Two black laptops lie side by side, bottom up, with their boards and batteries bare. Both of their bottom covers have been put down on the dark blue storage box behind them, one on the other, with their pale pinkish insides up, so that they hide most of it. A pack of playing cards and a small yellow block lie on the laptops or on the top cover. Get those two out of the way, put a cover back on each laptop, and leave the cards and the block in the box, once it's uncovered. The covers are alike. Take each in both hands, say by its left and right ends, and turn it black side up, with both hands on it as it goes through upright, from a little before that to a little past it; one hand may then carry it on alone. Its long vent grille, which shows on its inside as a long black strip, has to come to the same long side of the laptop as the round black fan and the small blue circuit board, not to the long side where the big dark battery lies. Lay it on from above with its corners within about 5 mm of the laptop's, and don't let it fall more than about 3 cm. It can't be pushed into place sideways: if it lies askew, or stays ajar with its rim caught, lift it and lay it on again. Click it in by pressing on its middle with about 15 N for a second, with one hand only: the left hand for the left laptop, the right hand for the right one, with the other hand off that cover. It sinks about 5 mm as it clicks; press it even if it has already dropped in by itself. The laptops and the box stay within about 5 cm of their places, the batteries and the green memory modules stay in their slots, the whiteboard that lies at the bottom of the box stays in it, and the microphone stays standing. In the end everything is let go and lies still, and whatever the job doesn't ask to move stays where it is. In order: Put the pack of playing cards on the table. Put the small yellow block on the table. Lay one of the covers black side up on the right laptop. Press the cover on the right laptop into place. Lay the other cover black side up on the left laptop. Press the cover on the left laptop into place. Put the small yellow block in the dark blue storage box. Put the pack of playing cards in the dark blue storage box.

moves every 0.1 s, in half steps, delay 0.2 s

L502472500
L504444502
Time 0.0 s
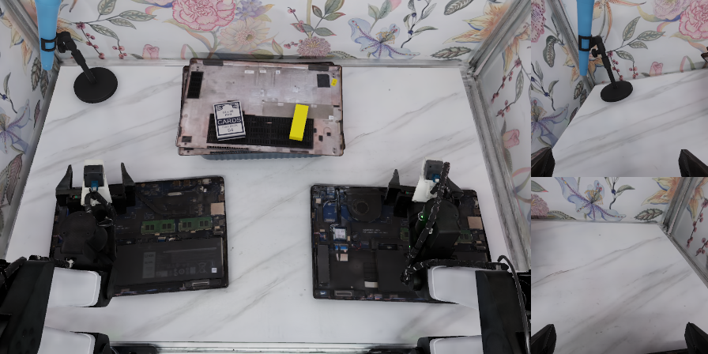C564 R583693341522532592597487481094 L414682338478507597594528519094

L531436518490504490500
L556452535477508479500
L594502551451512470500
L611544555434510463500
L621560556424504464500
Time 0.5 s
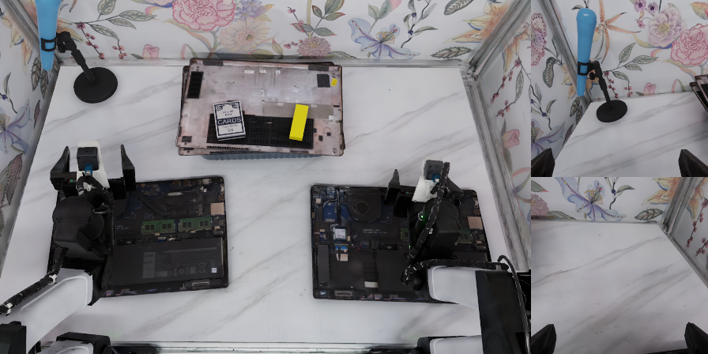C564 R583693341522532592597487481094 L422666343485508598597521513094

L622566554422500466500
L618566550421494472500
L616564544423490478500
L614560540425484484500
L612556535428482491500
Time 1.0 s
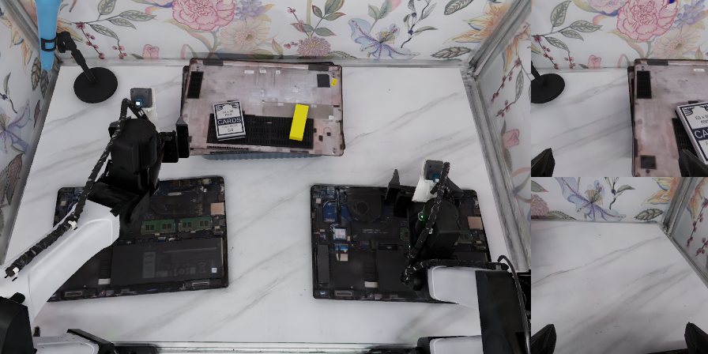C564 R583693341522532592597487481094 L448667358497544590600504501094

L595554527434480495500
L579552516438480501500
L554548501446482503500
L540544492454484506500
L515540475464488506500
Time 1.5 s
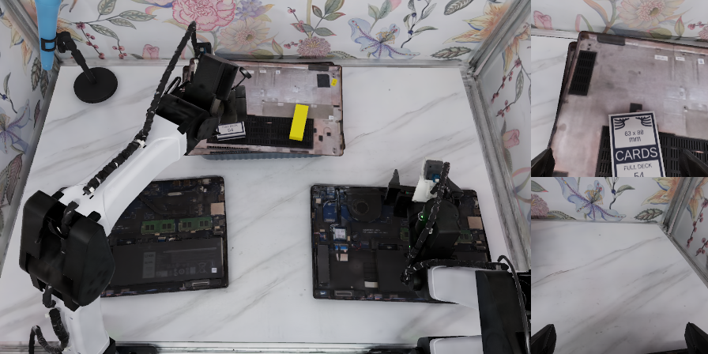C564 R583693341522532592597487481094 L476670374497573568600497507094

L499532470474492507500
L489528469482494505500
L493518480488496503500
L499512488492496502500
L498510492494498502500
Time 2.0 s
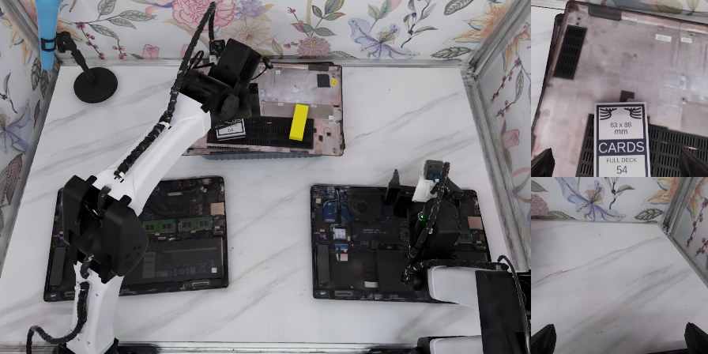C564 R583693341522532592597487481094 L478673372493581558599501512094

L502508496
L502508498
L504506500
L504502500
hold
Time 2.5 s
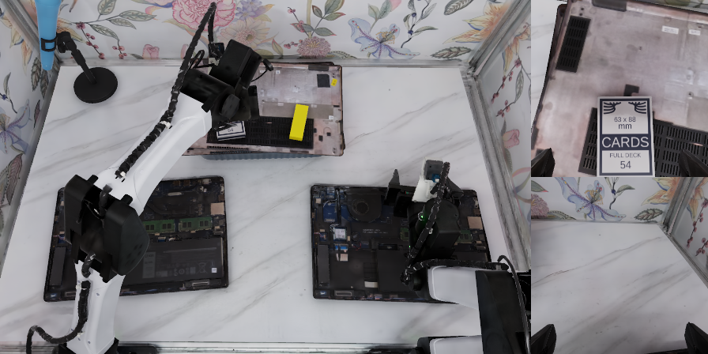C564 R583693341522532592597487481094 L477674371491583555599502513094

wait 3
L504520502502498500500
L510540504
L512554507502496500500
L508546504
L504540510
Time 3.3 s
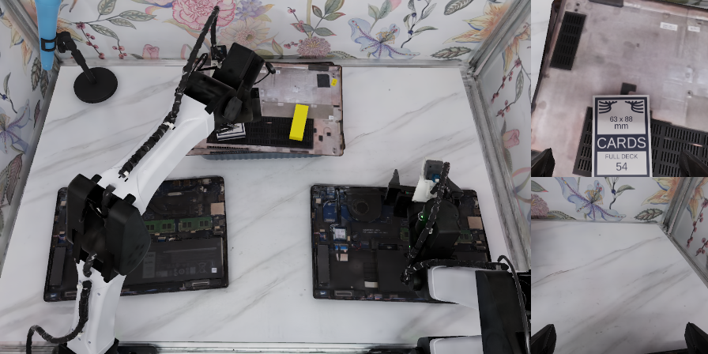C564 R583693341522532592597487481094 L479677371492583555599501513094

L497532514
L495532514
L493534514
L491534512
L491530512
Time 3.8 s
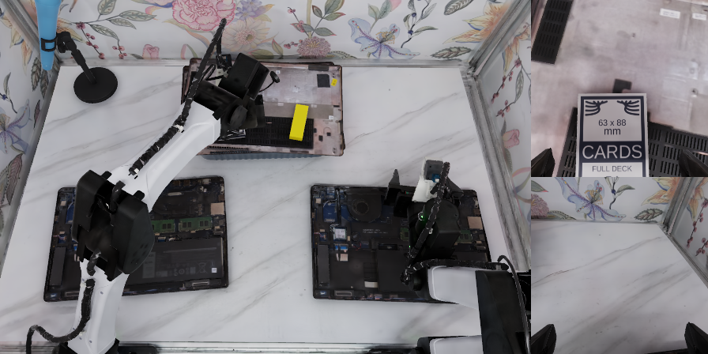C564 R583693341522532592597487481094 L481683372492583555599501513094

L492530510
L492530510
L492526508
L490520506
L490516504
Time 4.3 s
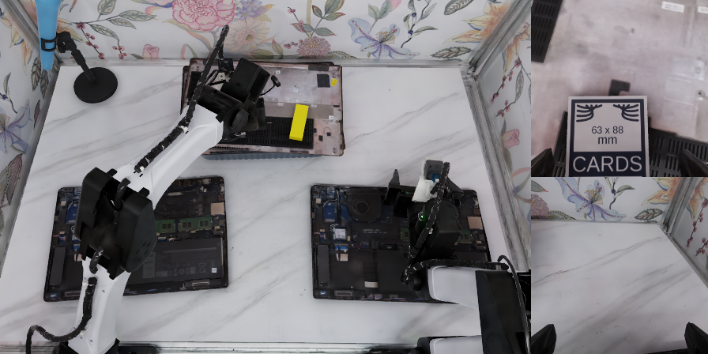C564 R583693341522532592597487481094 L481686373492583555599500513094

L490512502
L490512502
L490512502
L492508502
L492504504
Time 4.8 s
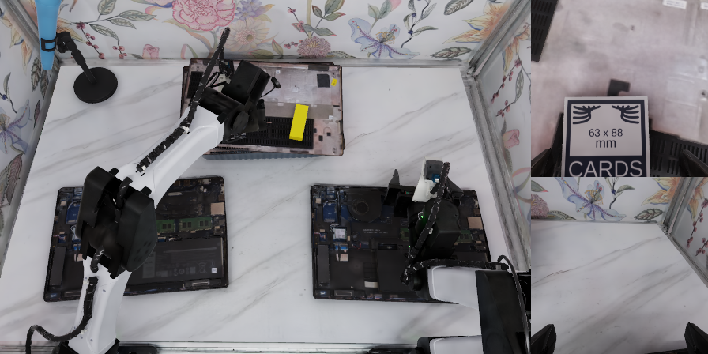C564 R583693341522532592597487481094 L481688373492583555599501513094

L494500504
L494500504
L496498502
L496498502
hold
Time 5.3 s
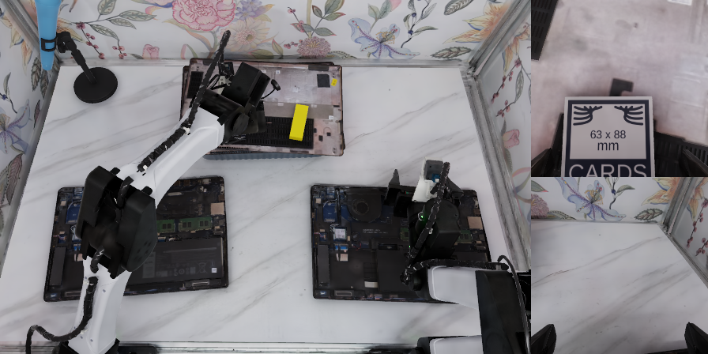C564 R583693341522532592597487481094 L481688373491583556599501514094

hold
L498498500500498500460
L498500500500498500460
L500498500500500500460
L500500500498500500460
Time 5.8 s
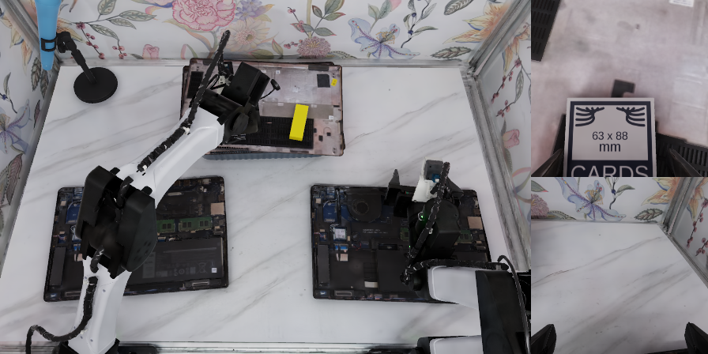C564 R583693341522532592597487481094 L480688373491582556599502514063

L500500500498500500460
L500500500498500500460
R500464500 L490464498
R500430500 L478430495
R477396513496500502494 L439424487500504498490
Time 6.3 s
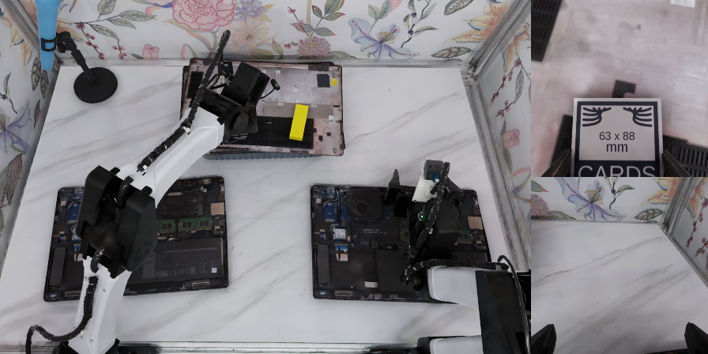C564 R583694340522534592597487481094 L480688373490583555599502514063

R457386530490502506494 L407426479502508496490
R418436542470504509485 L374440466502514496490
R398492543453508512488 L367438472508518492490
R388528543441512513482 L373440480514524491490
R392536543439516511487 L379448484516528491490
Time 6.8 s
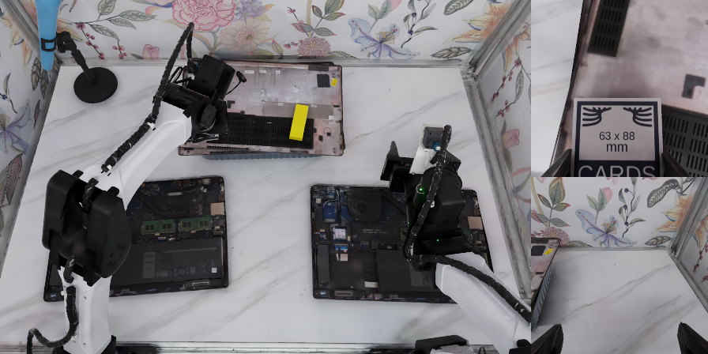C564 R572672348517533593598491485081 L461684369487586549599506515063

R394526543443520511487 L385460486516532491490
R394518543447520511493 L387470487516532491490
R394524539447520511495 L420512494518530493490
R396530535447518511500 L454550502518528493490
R409534526450516508500 L494574510518524493490
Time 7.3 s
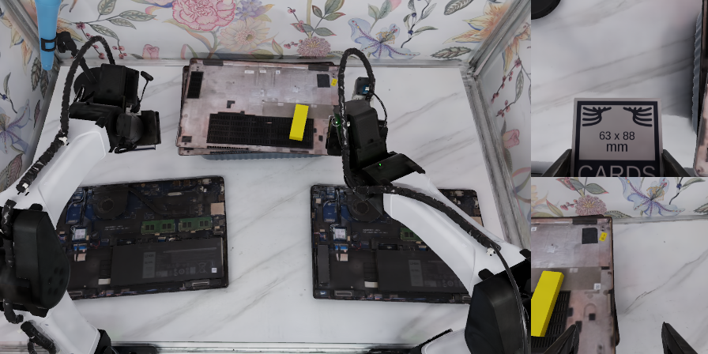C564 R540673363513564576599496487059 L425684361493587549600504509063

R417534518454514508500 L515578521520522493490
R438530505460512506500 L518566533522516493490
R452526496464510504500 L516558535522512495490
R479520483472508501500 L512540533520508495490
R495516480480506499500 L511526531520508495490
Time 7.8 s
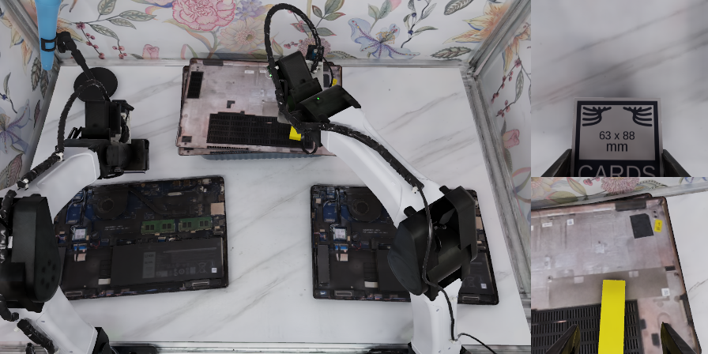C564 R520676373512580559598499482058 L422705358497588548600503501063

R507514476486504497500 L511506529518506495490
R505508484492502498500 L511502519514506495490
R502502492 L512500511508506494490
R500502494 L512500507506506494490
L512498505506506496490
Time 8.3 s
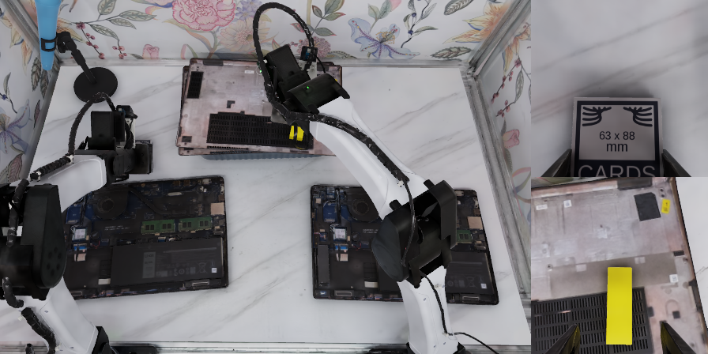C564 R520677370513584553598497480058 L422709361498584554600503500063

L512498505506506496490
R498498502 L510498502504506496490
L510498500502504496490
L508498500
L508500498
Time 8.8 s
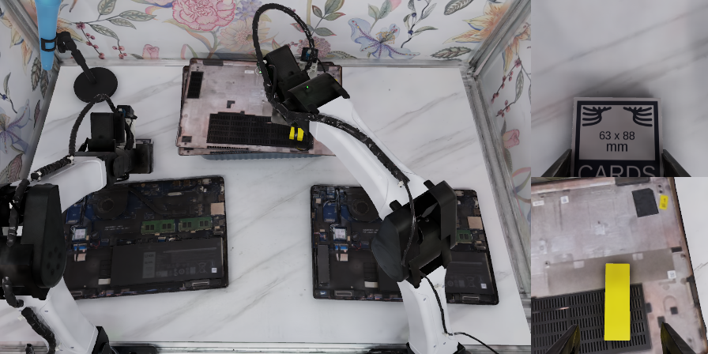C564 R520677370514585552598497480058 L422709361499583555600502499063

L508500498
L506500498
L506500498
L506500498
L504500498
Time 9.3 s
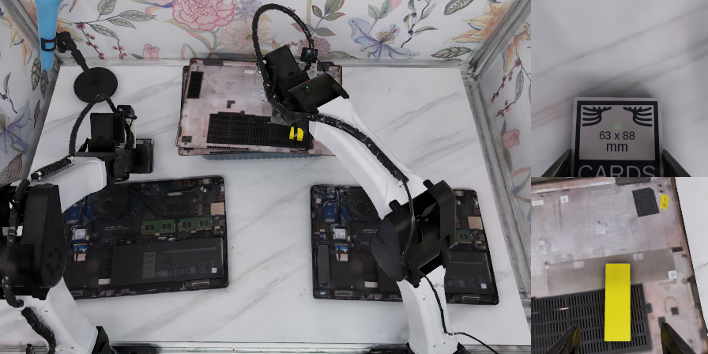C564 R520678370514585552598497480058 L422709362499583556600502498063

L504500498
hold
hold
R498520506
R497540512
R498540510
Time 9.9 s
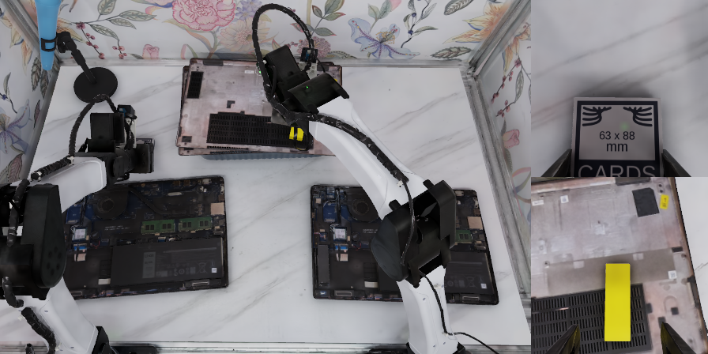C564 R519678370513584552598497480058 L423709362500583556600501498063

R500556508
R500556510
R502552510
R502540508
R504534506
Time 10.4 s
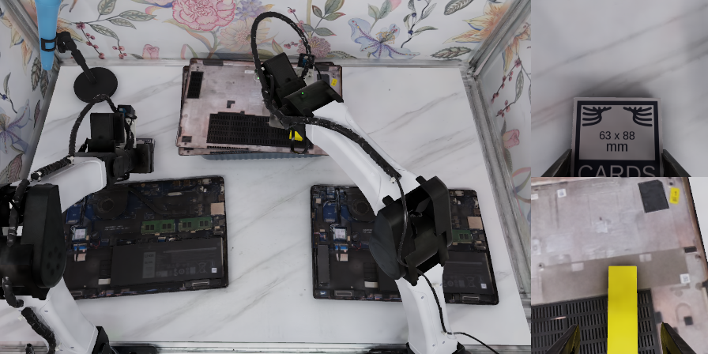C564 R518685372513584552598497480058 L423709362501583556600501498063

R504532506
R506534506
R508536504
R510538504
R510536504
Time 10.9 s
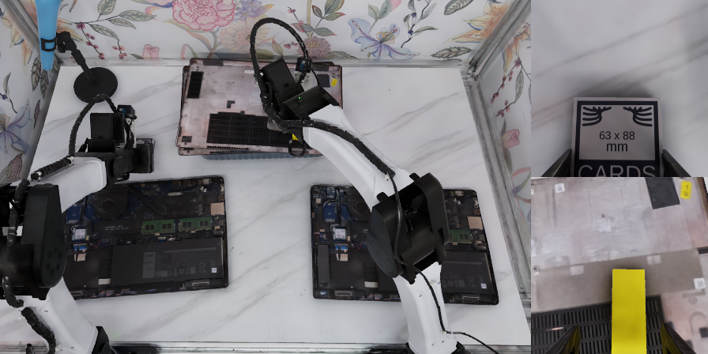C564 R518688373513584553598498480058 L423709362501583556600501498063

R512534505
R512528503
R512522501
R510518498
R510518498
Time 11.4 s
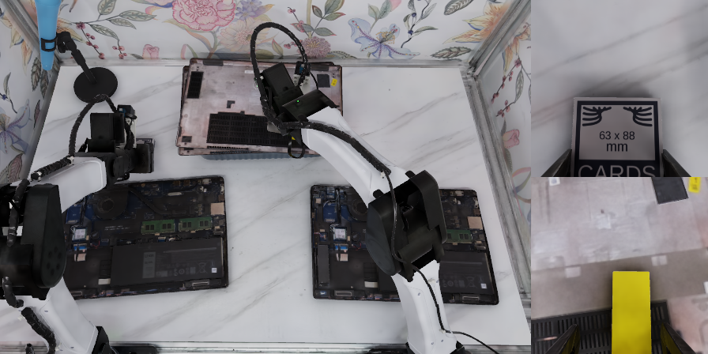C564 R518691374513584553598498480058 L423709362501583556600501498063

R512518499
R510518498
R510518496
R506512498
R502506498
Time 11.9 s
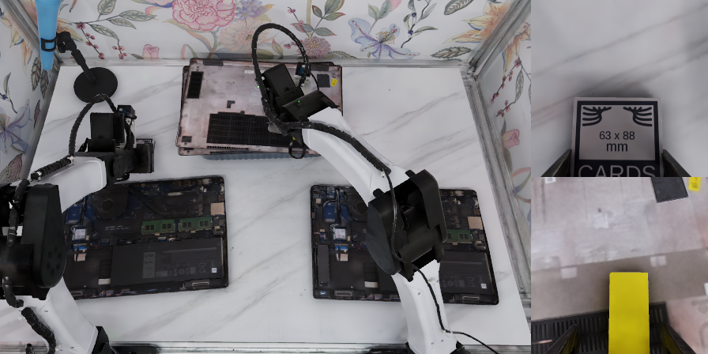C564 R519693374513584552598497480058 L423709362501583556600500498063

hold
hold
hold
R500498500500500500460 L498500498500500500521
R500498500500500500460 L498500498500500500521
R500498500500500500462 L500500500500500500519
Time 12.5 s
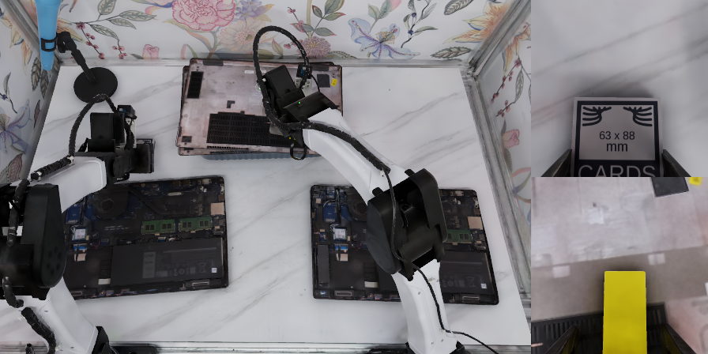C564 R519694374513584552598497480049 L423709362501583556600500498064

R500498500500500500472 L498494508506500502500
R500498500500500500472 L497490512508500502500
R500498500500500500472 L495490512508500502500
R510466496 L495454512508500502500
R520432493 L495418512508500502500
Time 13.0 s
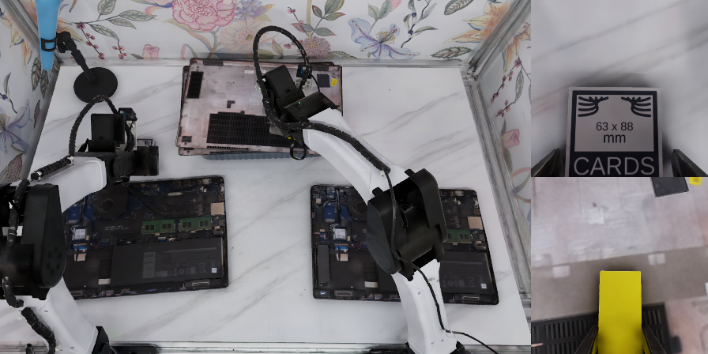C564 R519694374513584552598497480029 L423710360502585553600499498083

R557420483500494500490 L505386518516518501500
R589412474504490502490 L513364529526536497500
R622422462506484502490 L523392531538560498492
R630430464510478504490 L529428529546578500492
R626442470514472507490 L537454532556588505490
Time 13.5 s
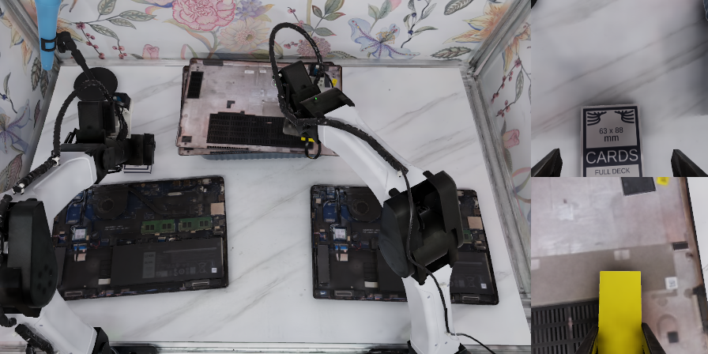C564 R533689369514587547598494482029 L424694363510578562599499486080

R619454474514468507490 L544458534566594509494
R613470475516466507490 L550450540577594514492
R609480477516464505490 L552450545585594518494
R573522485516468505490 L550460538589590522494
R538556498516472503490 L548462534593586527500
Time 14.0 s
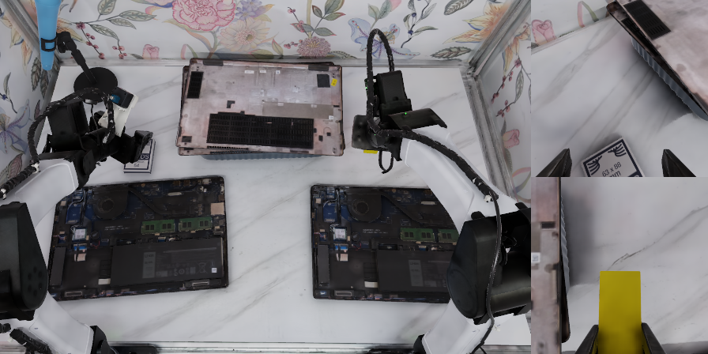C564 R564689359507588547600496493029 L427688369542555572580515442066

R504576508518478503490 L545462530597582529500
R489576519518484503490 L543458528603578529500
R491566530518490503490 L539454532607574529500
R495556530518494503490 L537452530611572529500
R499540528516496503490 L535454524609568531500
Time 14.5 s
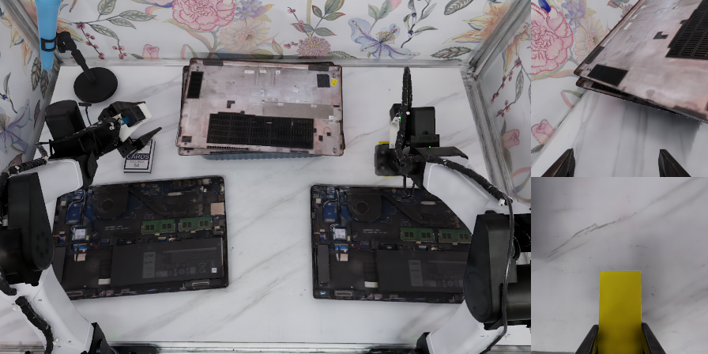C564 R571707355502588548600496503029 L432688377570526566544558431063

R499528526516498503490 L533462518607564531500
R499510524514498503490 L529470511601558529500
R497500516510498502490 L526482509595554527500
R496498508506498502490 L522492503581546522500
R496498506 L520498501571540519500
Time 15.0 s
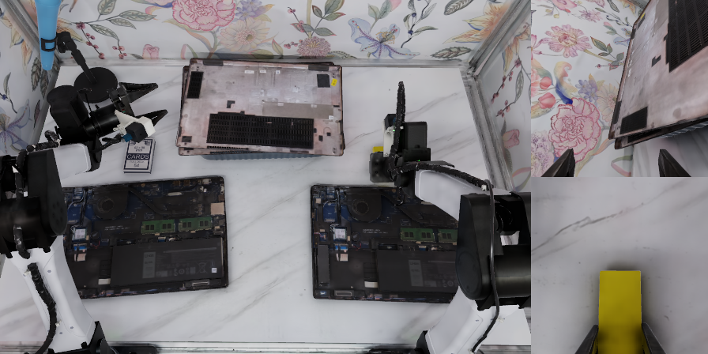C564 R571714358501585552600497503029 L437681385589505546511595470063

R496498504 L514502495547528512500
R496498504 L508506494528518507500
R498500502 L504510494512510503500
L502514498506506502500
L502516502
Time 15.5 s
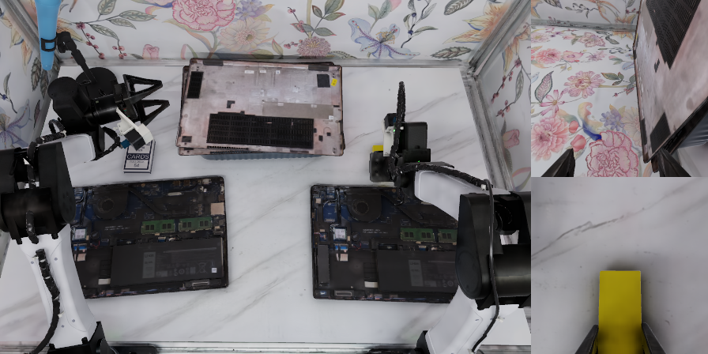C564 R571714359500585553600497504029 L439679386595500532501600499063

L500518504
L500516504
L500512502
L500506502
hold
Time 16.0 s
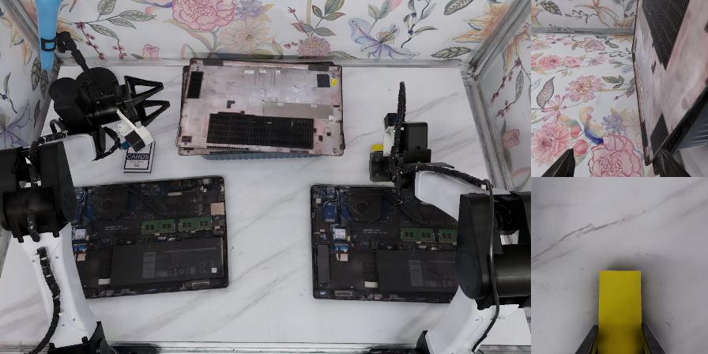C564 R571714359500584554600497504029 L439680386595500530500600501063

hold
hold
hold
hold
hold
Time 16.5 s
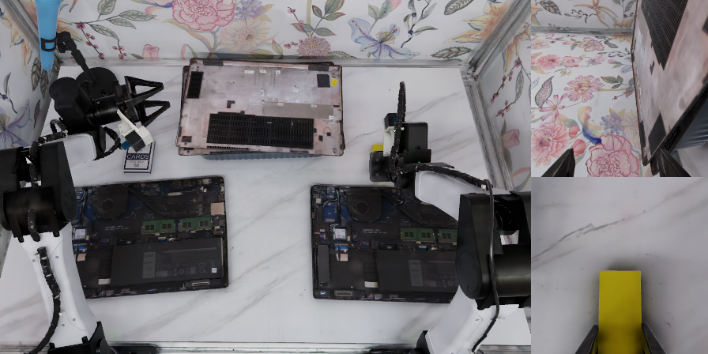C564 R571714359500584554600497504029 L439680387595500530500600500063

R500500498500500500521
R500500498500500500521
R500500500500500500519
R500496504
R500496504
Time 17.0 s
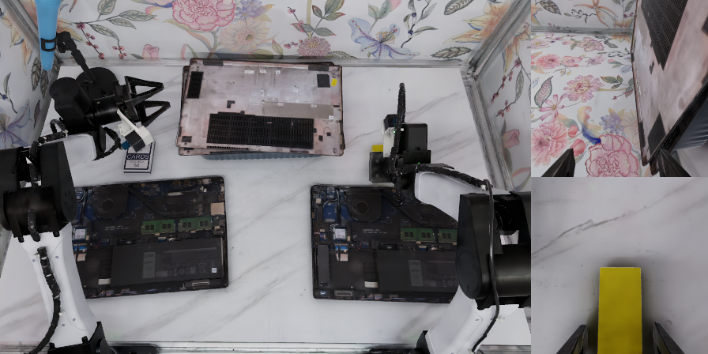C564 R571715358500584553600498504048 L439681387595500530500600500063

R500496504
R500456504
R500418504
R493384524511510521495
R486356547524520539495
R477374569533530564488
R468406579536534582491
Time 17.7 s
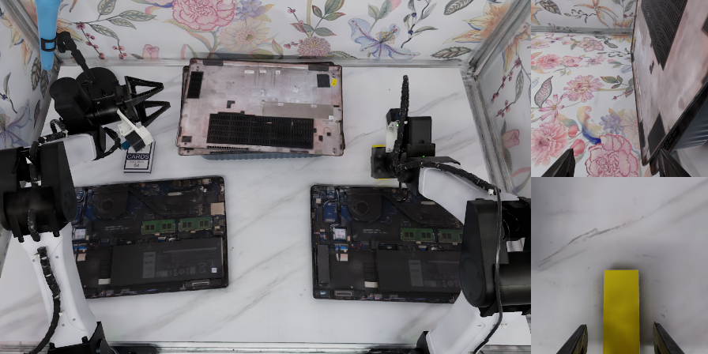C564 R570707360498584554600501503046 L439681387595500530500600500063

R458426588535532598486
R453428604537528608490
R448440614535520614488
R446438620534512618493
R446442624532500618494
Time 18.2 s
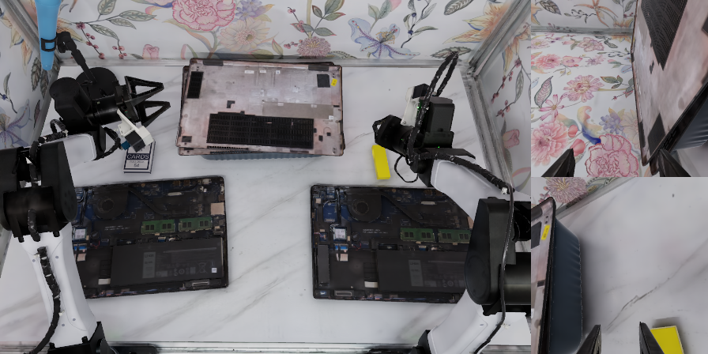C564 R564697375470563572582556485024 L439681387595500530500600500063

R446444624530492616500
R450454614525482605500
R451460598519476595500
R456460578516472577500
R463460562513472565500
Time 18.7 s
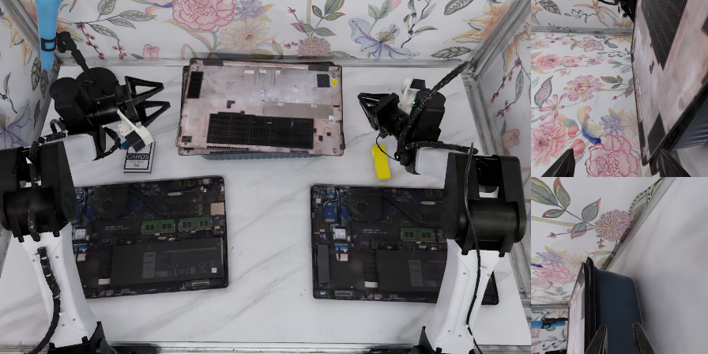C564 R554700399441526577529595491018 L439681387595500530500600500063

R474458535510478543500
R485458513509486524500
R492464500507492512500
R496468502508496506500
R498474504508498502500
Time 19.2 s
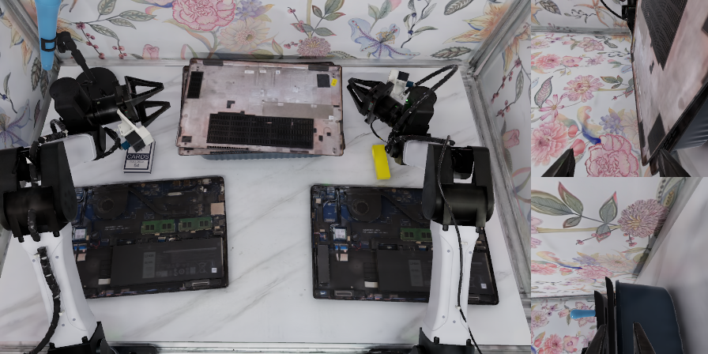C564 R550698406429507570504600494018 L439681387595500530500600500063

R500476506508500502500
R500478506508500500500
R502484504
R500494502
hold
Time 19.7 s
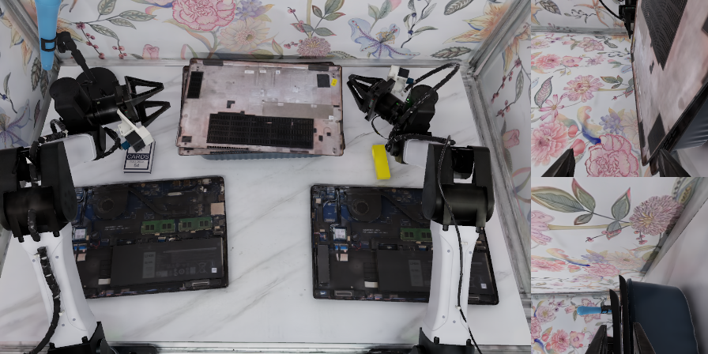C564 R549695406428503569502600498018 L439681387595500530500600500063

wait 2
R490500502
R482500501
R476498503
R480498501
R476498503
R476498503
R476498505
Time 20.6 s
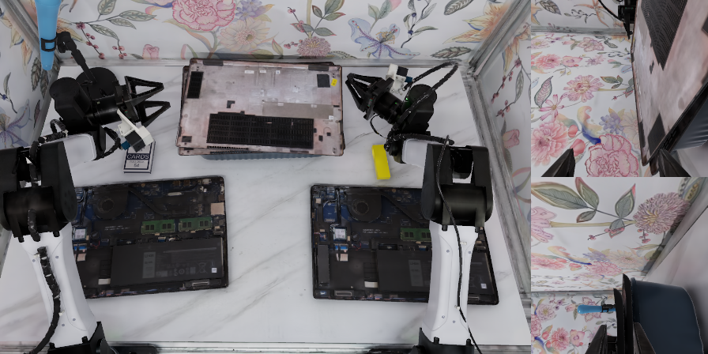C564 R548695406427503569502600498018 L439681387595500530500600500063

R476498505
R480498505
R486498503
R492498504
R494498504
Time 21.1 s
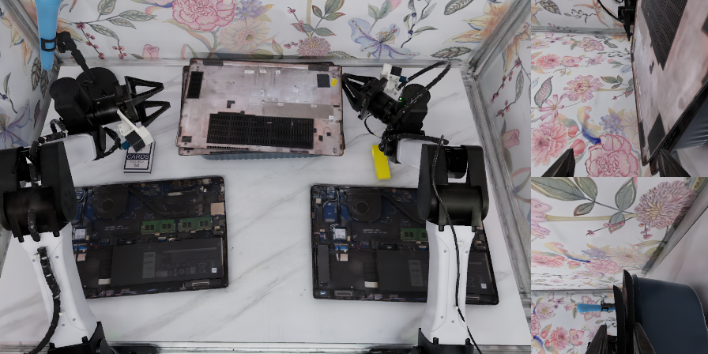C564 R544694406427503568502600498018 L439681387595500530500600500063

R494498504
R494500504
R494498502
R494498502
hold
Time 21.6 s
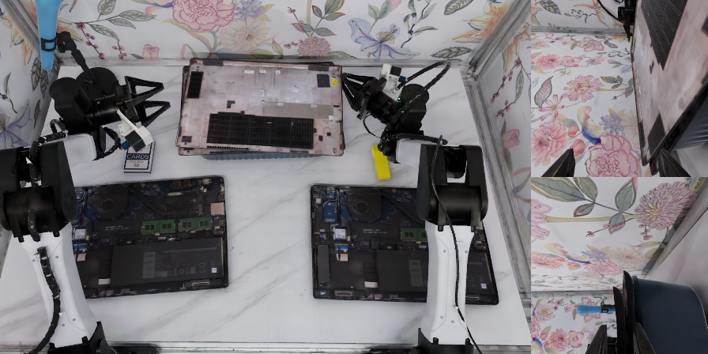C564 R544694407428503569502600498018 L439681387595500530500600500063

hold
hold
hold
hold
hold
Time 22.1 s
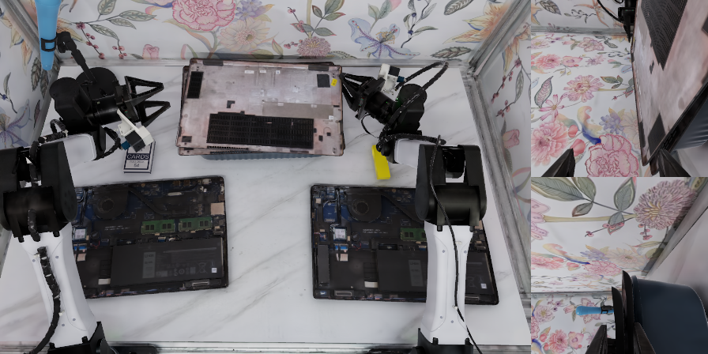C564 R543695407428503569502600497018 L439681387595500530500600500063

hold
R502496500
R500496500502500500482
R502496500502500500482
R500496500500500500494
